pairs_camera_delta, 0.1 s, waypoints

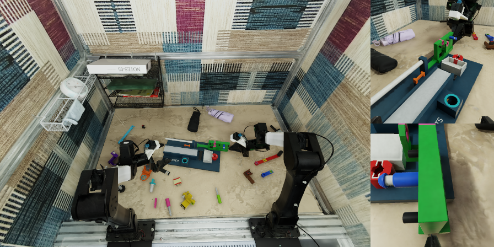R 257 141 955, -79 24 56, 20 -76 61, 0. L -100 145 835, 89 -19 42, 42 71 -57, 89. Camera 863, -1 -63 -78

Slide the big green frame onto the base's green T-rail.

R: position x=-10 y=+1 z=+3 rotation rx=-0.1 ry=+0.1 rz=-0.1 | L: position x=+0 y=+0 z=-1 rotation rx=-0.1 ry=-0.4 rz=-0.2
